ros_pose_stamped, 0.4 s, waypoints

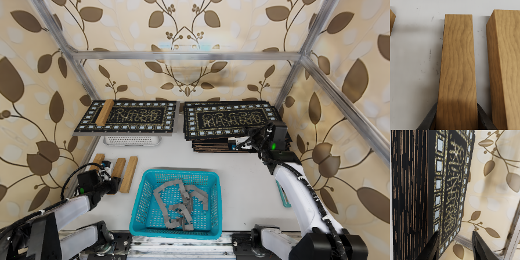R 384 -273 245, 83 24 -50, 48 13 87, 38. L 256 351 19, 64 0 -77, 1 -100 1, 36. Camera -56 -58 798, 64 1 -77, 1 -100 -1
right_pose: {position: {x: 0.3844, y: -0.2733, z: 0.2450}, orientation: {x: 0.523, y: 0.690, z: 0.400, w: 0.301}}
right_gripper: {position: 0.0385}
left_pose: {position: {x: 0.2564, y: 0.3506, z: 0.0195}, orientation: {x: 0.940, y: 0.009, z: 0.342, w: 0.004}}
left_gripper: {position: 0.0360}

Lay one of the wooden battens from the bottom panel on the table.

right_pose: {position: {x: 0.3791, y: -0.1657, z: 0.2232}, orientation: {x: 0.470, y: 0.683, z: 0.462, w: 0.313}}
right_gripper: {position: 0.0343}
left_pose: {position: {x: 0.2661, y: 0.3512, z: 0.0196}, orientation: {x: 0.925, y: -0.001, z: 0.380, w: 0.003}}
left_gripper: {position: 0.0195}
